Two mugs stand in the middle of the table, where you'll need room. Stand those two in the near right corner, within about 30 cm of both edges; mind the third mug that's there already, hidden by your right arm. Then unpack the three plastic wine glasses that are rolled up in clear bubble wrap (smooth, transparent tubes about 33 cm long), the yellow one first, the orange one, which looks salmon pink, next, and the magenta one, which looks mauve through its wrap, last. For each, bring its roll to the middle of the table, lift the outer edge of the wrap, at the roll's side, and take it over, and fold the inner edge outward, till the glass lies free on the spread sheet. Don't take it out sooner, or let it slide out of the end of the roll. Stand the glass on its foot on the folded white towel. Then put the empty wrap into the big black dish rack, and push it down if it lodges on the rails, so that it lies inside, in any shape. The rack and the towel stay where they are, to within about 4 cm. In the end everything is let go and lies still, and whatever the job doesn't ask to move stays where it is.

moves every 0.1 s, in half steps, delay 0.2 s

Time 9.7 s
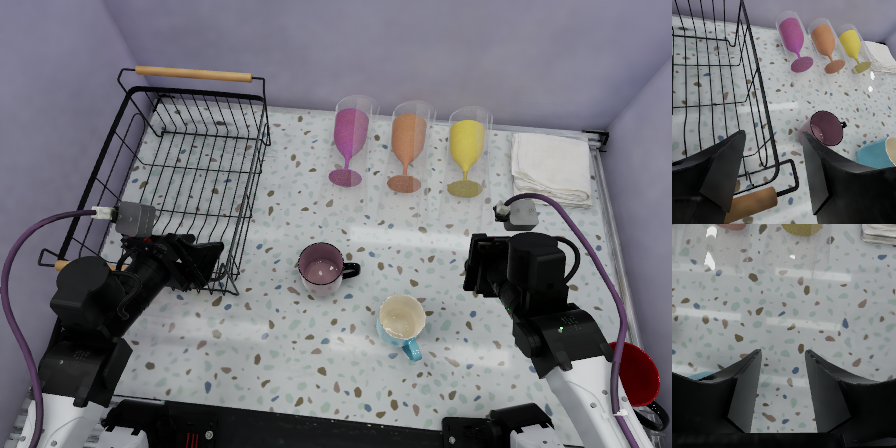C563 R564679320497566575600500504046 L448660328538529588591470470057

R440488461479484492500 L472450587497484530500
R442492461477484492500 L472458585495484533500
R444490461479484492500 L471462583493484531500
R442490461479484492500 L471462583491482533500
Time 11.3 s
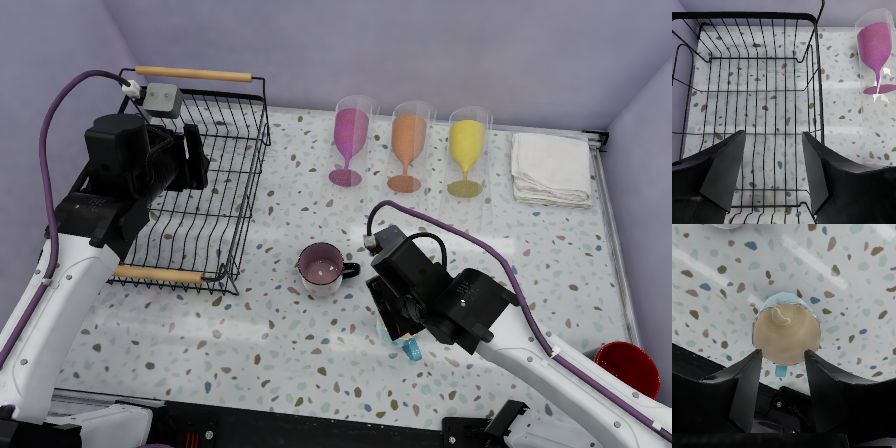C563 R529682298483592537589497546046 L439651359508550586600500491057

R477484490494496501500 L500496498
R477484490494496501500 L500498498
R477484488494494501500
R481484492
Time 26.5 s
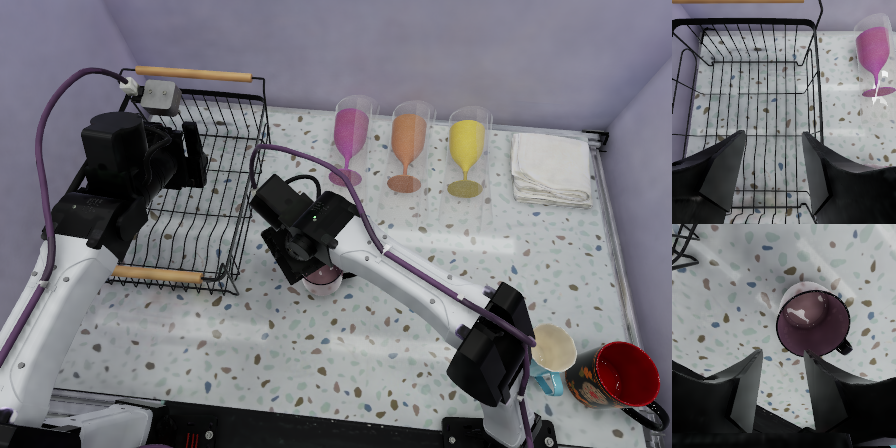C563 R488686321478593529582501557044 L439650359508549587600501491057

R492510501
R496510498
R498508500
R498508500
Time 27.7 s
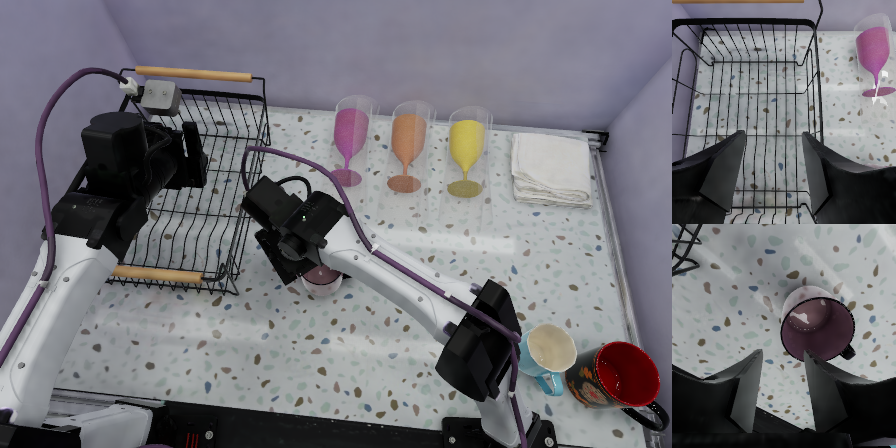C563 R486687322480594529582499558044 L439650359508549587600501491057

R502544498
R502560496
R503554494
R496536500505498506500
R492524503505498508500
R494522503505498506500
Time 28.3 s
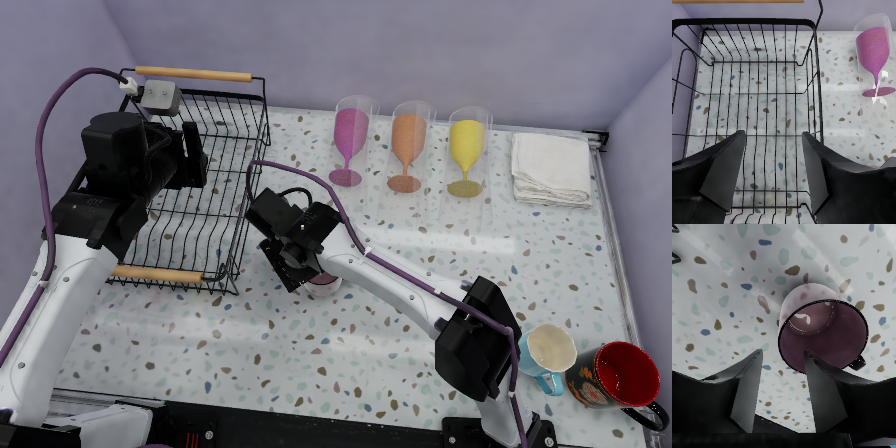C563 R487696321483595527582499558044 L439650359508549587600501491057

R496516500505498506500
R496514500505498506500
R500516498
R500516498
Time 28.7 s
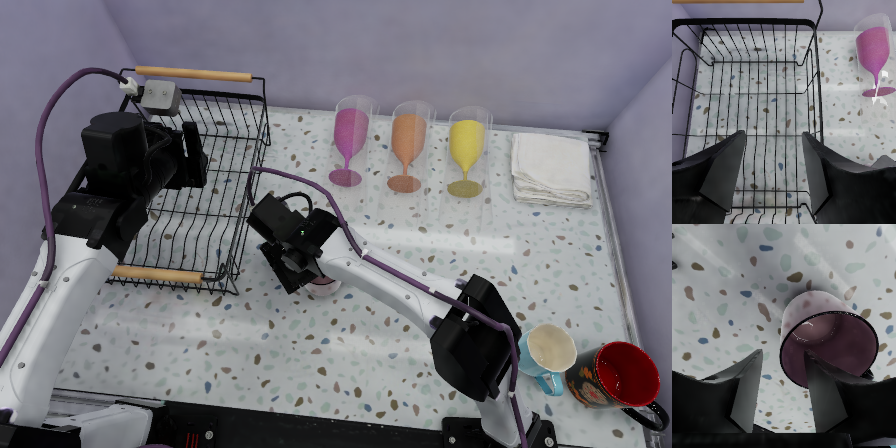C563 R487700321481594528582499558044 L439650359508549587600501491057

R500514498
R500508498
hold
hold
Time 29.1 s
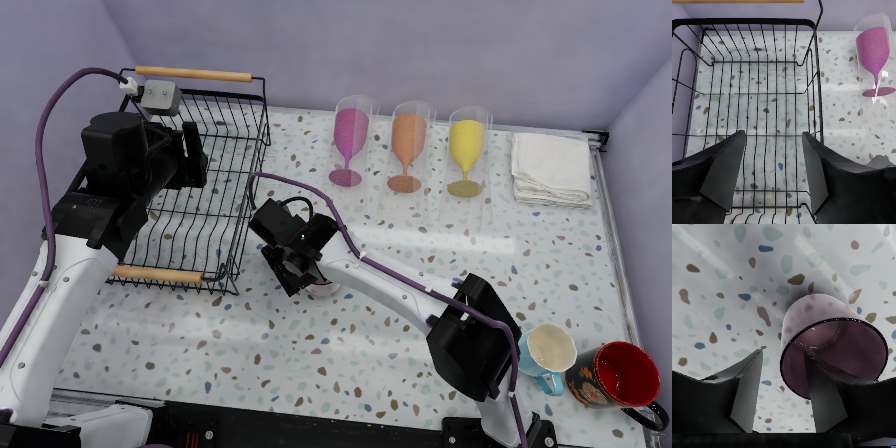C563 R487703321481594528582499558044 L439650359508549587600501491057

R504500496
R506500495
R506498495
R500490498
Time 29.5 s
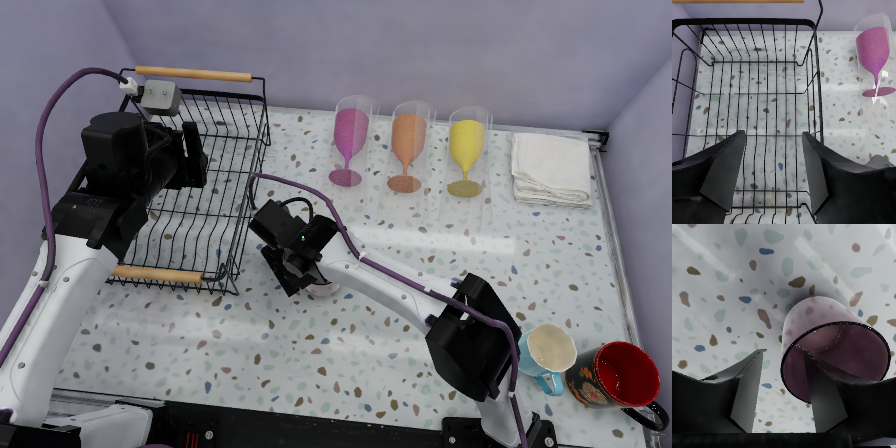C563 R487704321481594528582499558044 L439650359508549587600501491057

R496484502
R496484502
R498490500
hold
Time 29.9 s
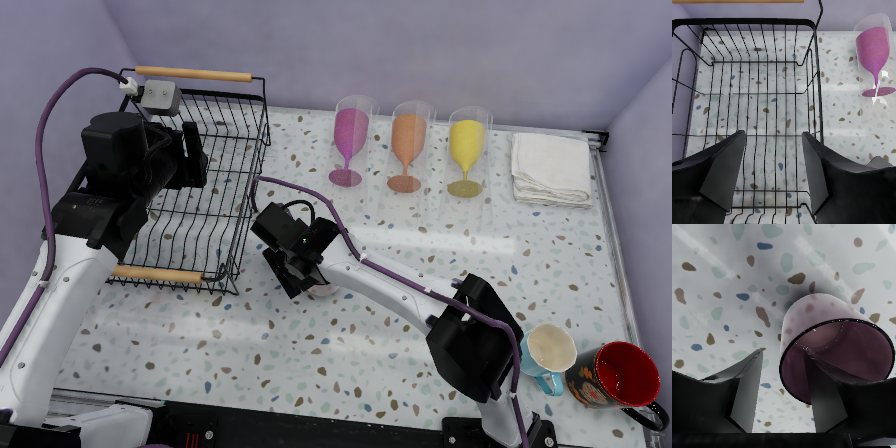C563 R487703321480593529582500558044 L439650359508549587600501491057

hold
R502504500
R502504500
hold
R502504498
hold
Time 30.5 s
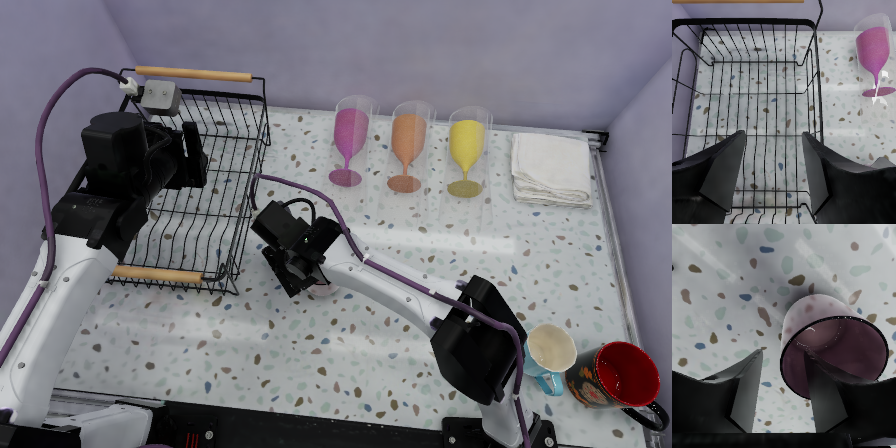C563 R487702321479593530581500558044 L439650359508549587600501491057

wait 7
R500502500498500498460
R502504500498500498460
R500502500498500498468
hold
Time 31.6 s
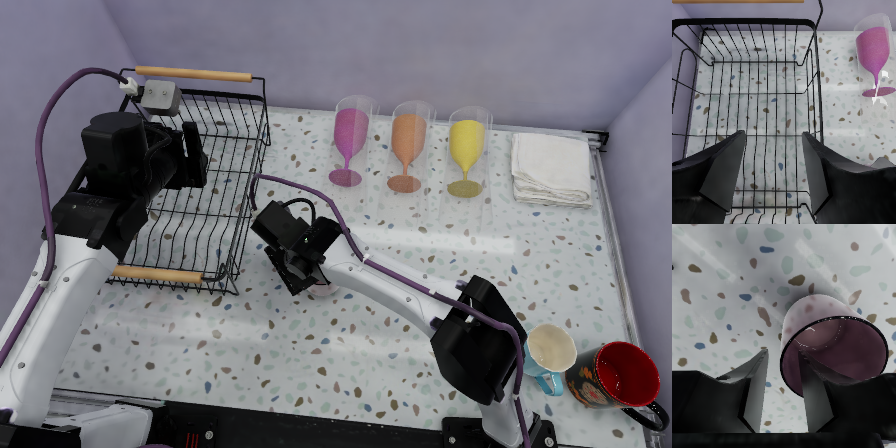C563 R487702321479593530581500558005 L439650359508549587600501491057

hold
hold
R510464499
R516428501500502498496
R544426502500506500496
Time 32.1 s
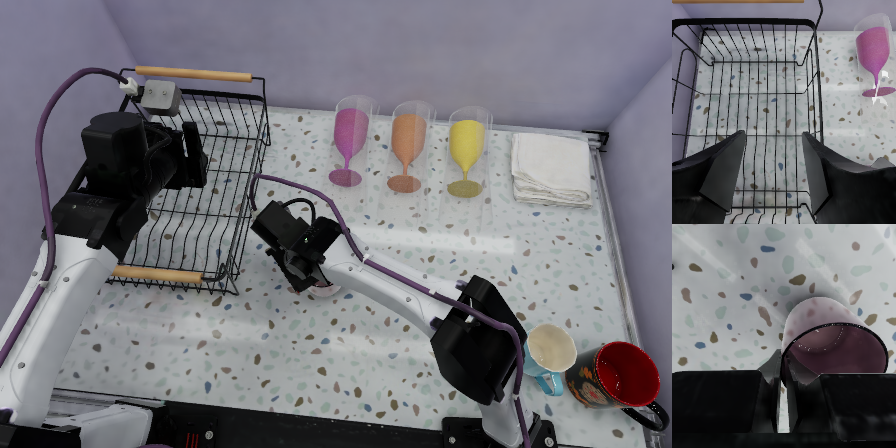C563 R488702320481594528581499558005 L439650359508549587600501491057

R565432508505512506496
R583448506507514505496
R601456507507516505496
R599458511509516507496
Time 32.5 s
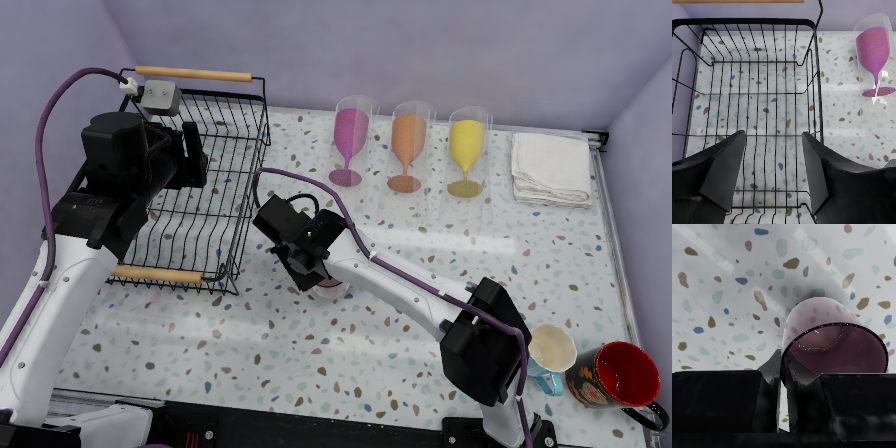C563 R496697319484595526583499555005 L439650359508549587600501491057

R595466511509514507496
R561472512511508509496
R558472517513508509496
R560474517513508511496
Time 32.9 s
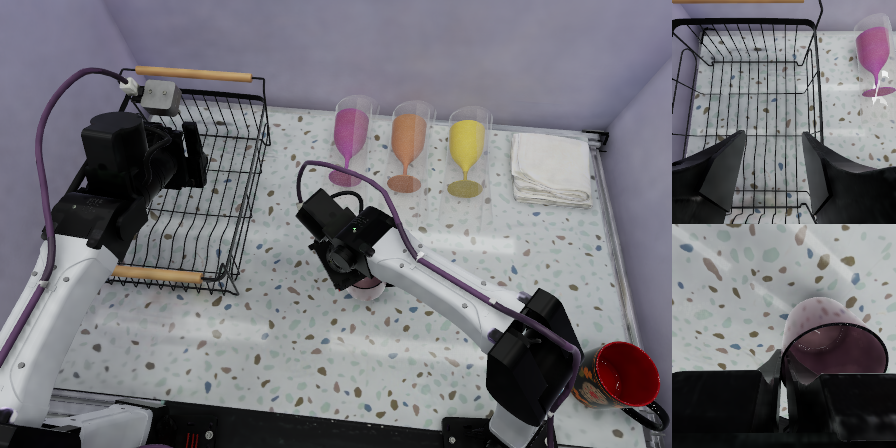C563 R511694318487596526588498548005 L439650359508549587600501491057

R578476515513510511496
R564474518513508509496
R562472518513508509496
R562476516513506509496
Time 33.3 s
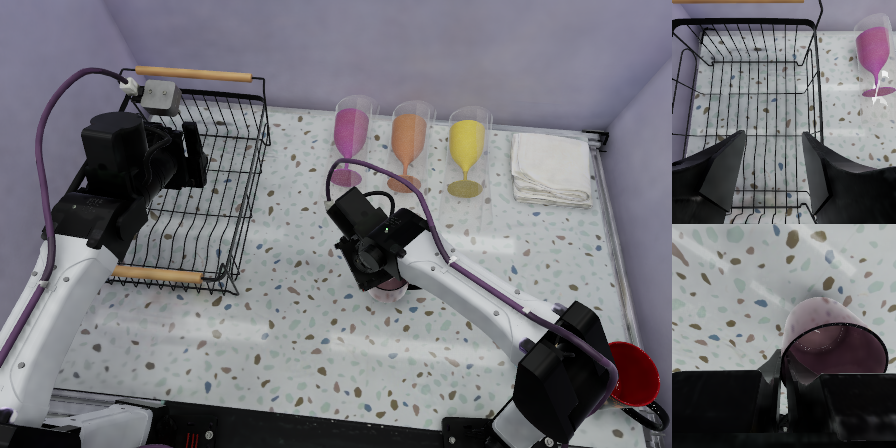C563 R522693318488595527590499543005 L439650359508549587600501491057

R579484511511508507496
R565484512511508505496
R566480516512508505496
R565482512512506505496
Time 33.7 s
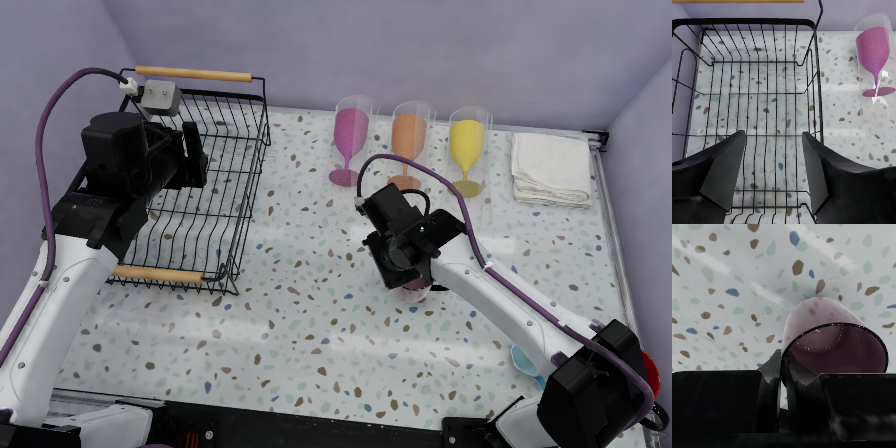C563 R533693318489595528592500538005 L439650359508549587600501491057

R583486506511508505496
R567486510511508505496
R565482512512506505496
R565486510510504503496
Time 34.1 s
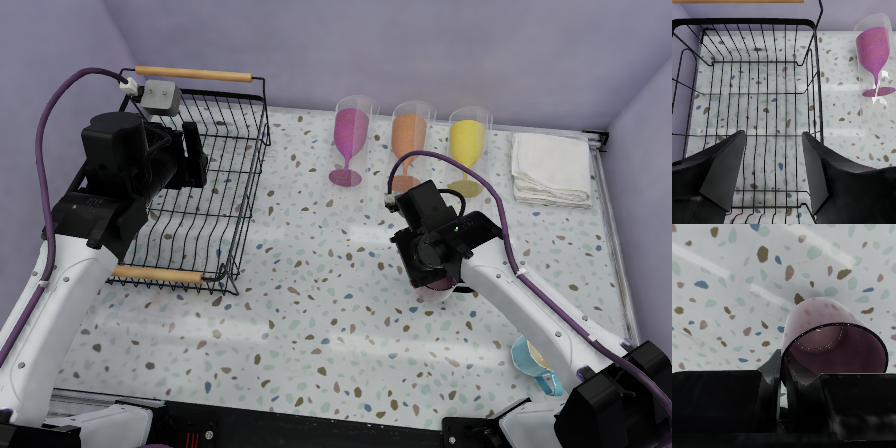C563 R543692318490595529594500533005 L439650359508549587600501491057

R583490504508506503496
R569490508508506501496
R569488504510506501496
R568490502508504501496
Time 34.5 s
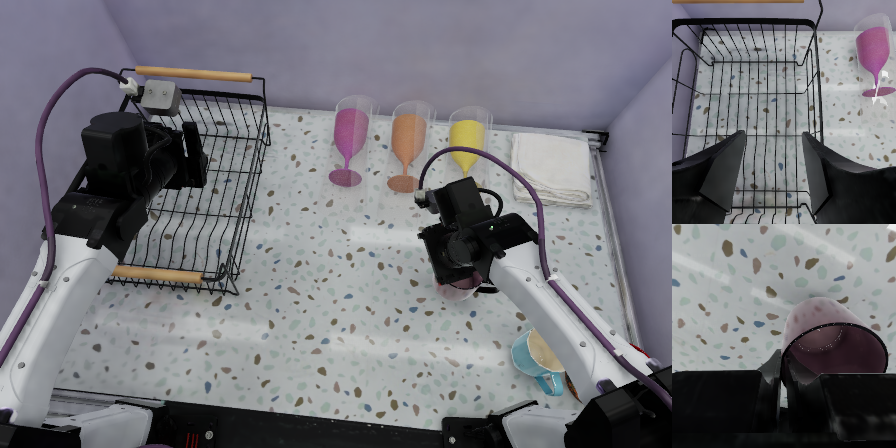C563 R555691319491595531596500527005 L439650359508549587600501491057

R584492500508506501496
R571490504508506501496
R568490502508504499496
R568492500508502499496
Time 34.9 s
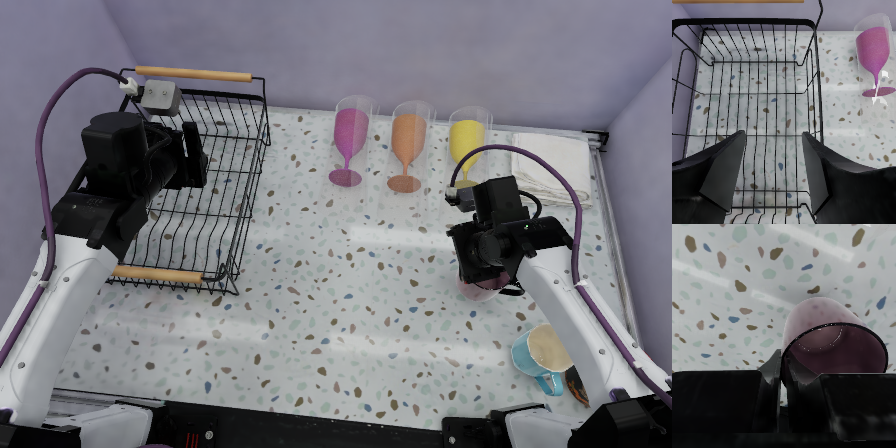C563 R567690319493595532598500521005 L439650359508549587600501491057

R582492501508504501496
R568492500508504499496
R568492500508502499496
R566492500508502499496
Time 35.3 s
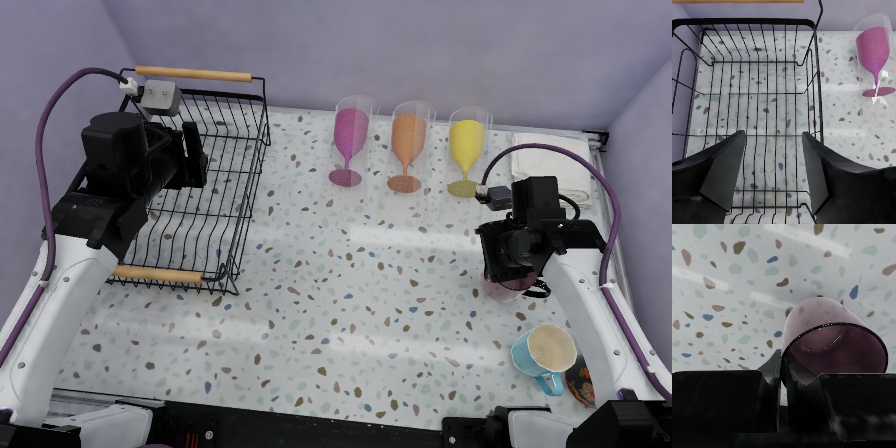C563 R578690319494595532599500516005 L439650359508549587600501491057

R583490502508504501496
R569490506508506499496
R569490508508502499496
R568488514508502499496
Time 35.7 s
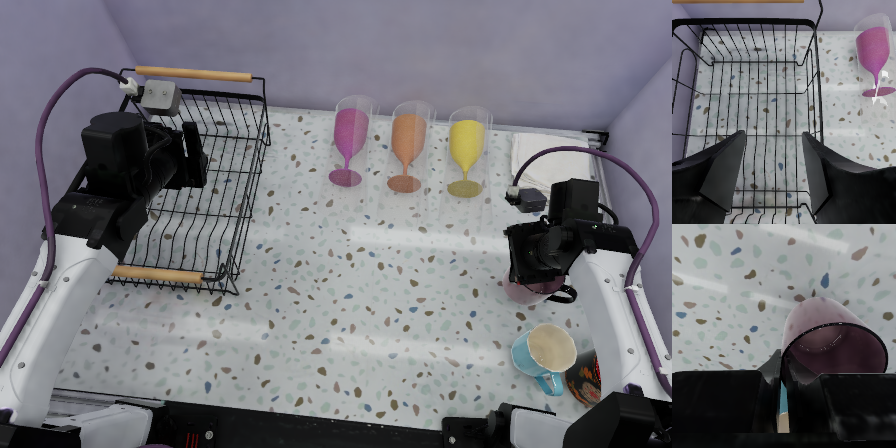C563 R589691317496595532599501511005 L439650359508549587600501491057

R586484518510504499496
R574480521512504497496
R574480517514504495496
R573482509512502497496
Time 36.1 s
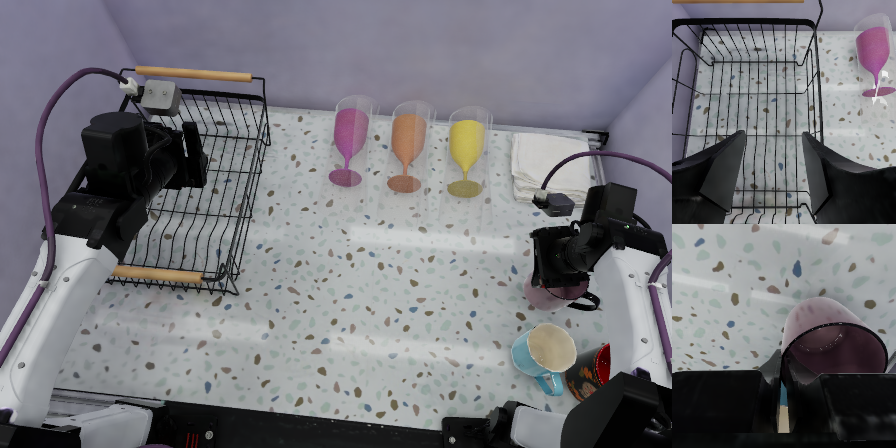C563 R599691316496595531600502506005 L439650359508549587600501491057

R579484507512504499496
R579490485512504497496
R565496464512500495496
R548498453512494495496
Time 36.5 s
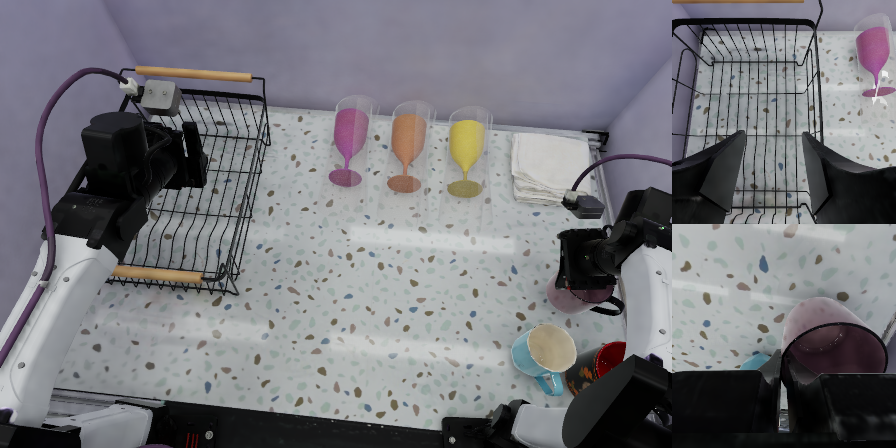C563 R610692314497595531600502501005 L439650359508549587600501491057

R530514453510492497496
R517524464510492497496
R508528479510492497496
R509524491512494495496
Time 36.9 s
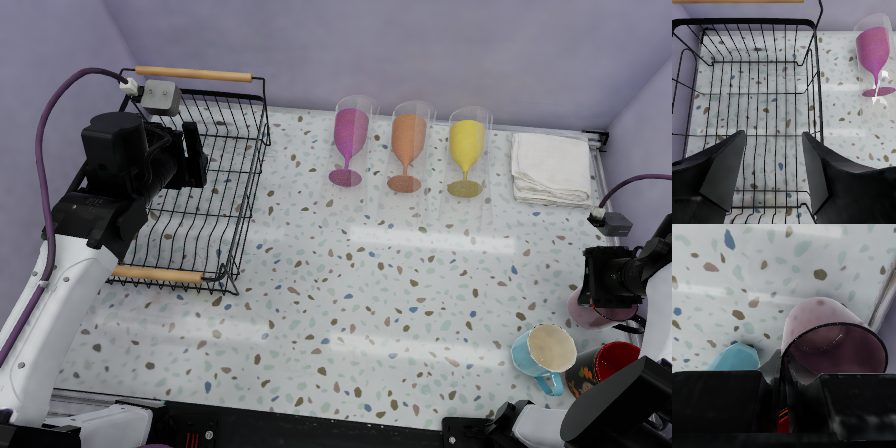C563 R615695305496595530600504501005 L439650359508549587600501491057

R514518505515496493496
R517512512517496490496
R516510517517498492496
R514508519515498493496
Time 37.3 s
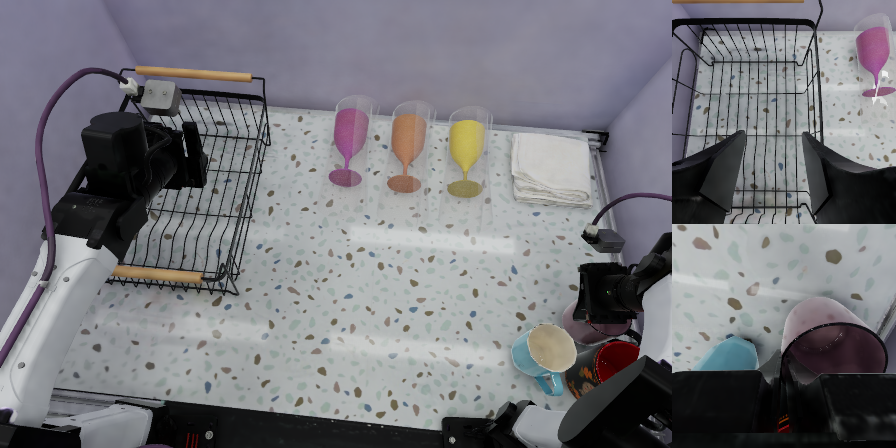C563 R614700302495595529600504503005 L439650359508549587600501491057

R514508519515498493496
R514510517513498493496
R511510515514500495496
R511504515512500495496
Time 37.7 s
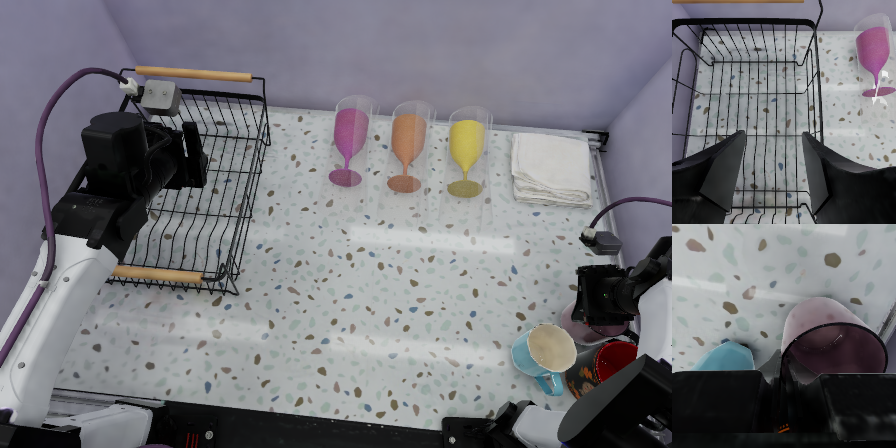C563 R615702303496595531600503504005 L439650359508549587600501491057

R511502513512500495496
R509502511512500495496
R509502511510500497496
R507502511510500497496
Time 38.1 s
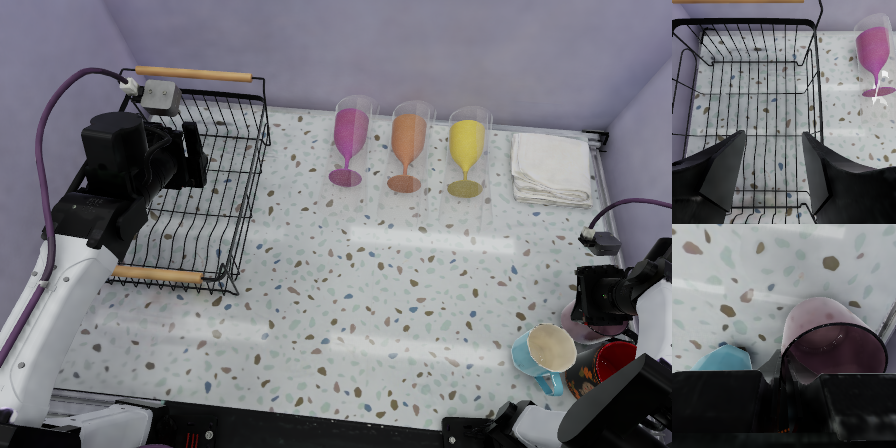C563 R615702303496595532600503504005 L439650359508549587600501491057

R507500509508500497496
R505500508508498497496
R505502506
R503500506
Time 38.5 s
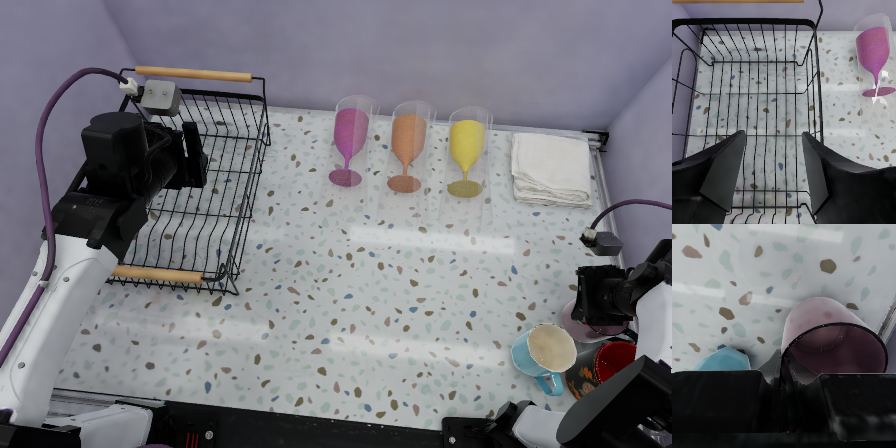C563 R616702304497594535600502503005 L439650359508549587600501491057

R505500506
R503502506
R503500506
R500500502500500500532
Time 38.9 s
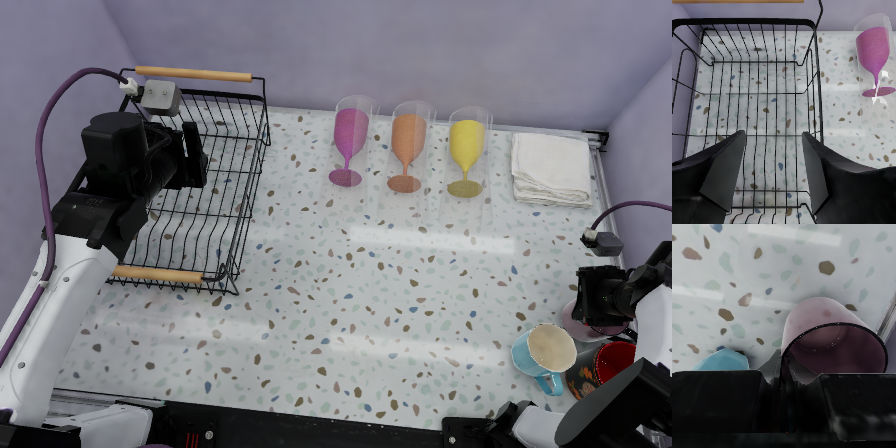C563 R616702304498593536600501504005 L439650359508549587600501491057

R498500498498502500532
R495502494496502502528
R491504491494502505500
R491504489494502505500
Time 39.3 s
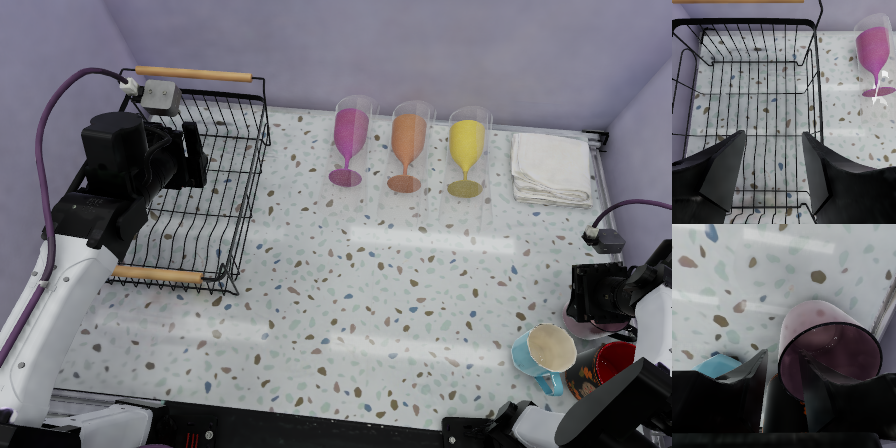C563 R617702306499592538600499505036 L439650359508549587600501491057

R491504489494502505500
R491502489494502505500
R493502491494502505500
R495502492
R498502496
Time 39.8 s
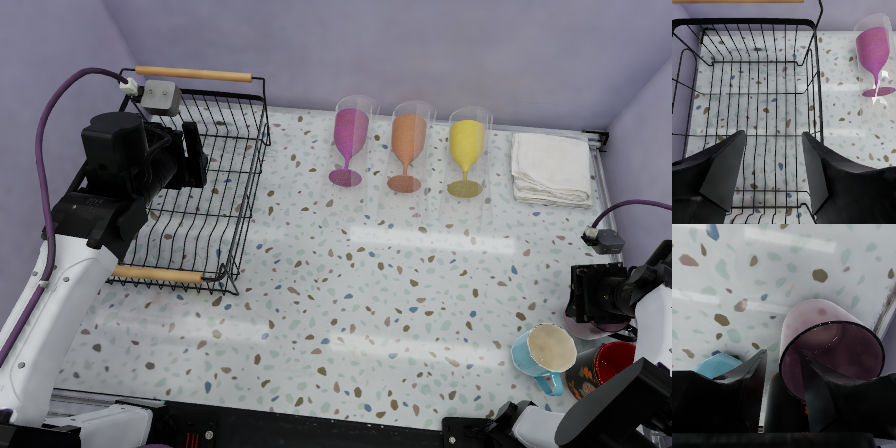C563 R616702305498593537600500505036 L439650359508549587600501491057

hold
R502496502
R502496502
R502496502
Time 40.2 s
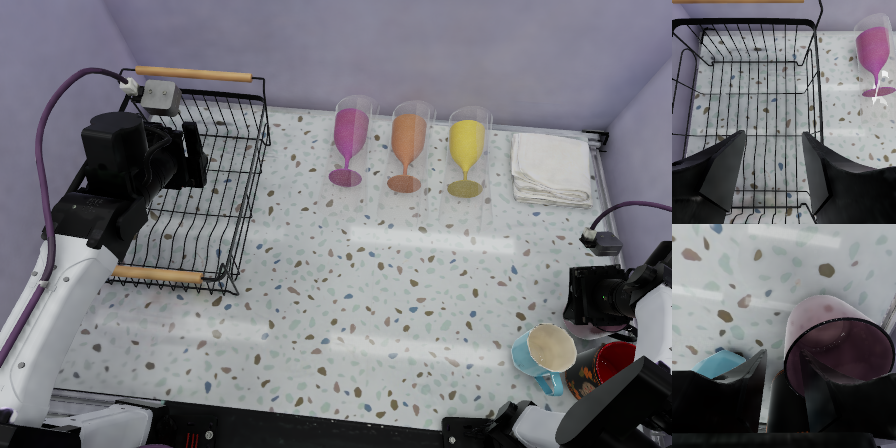C563 R616703304497593536600502504036 L439650359508549587600501491057

R504496504
R504496504
R504496504
R504496504
R504496504
R504496504
R504496504
R502498504
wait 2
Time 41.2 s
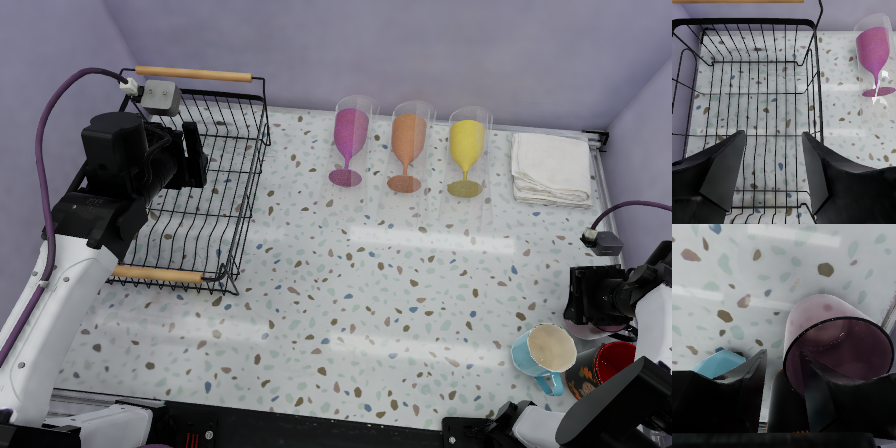C563 R616702304497593536600501504036 L439650359508549587600501491057

hold
R500460502
R498420504
R478420522514502499540
R453442532524506498540
R421484537532508501540
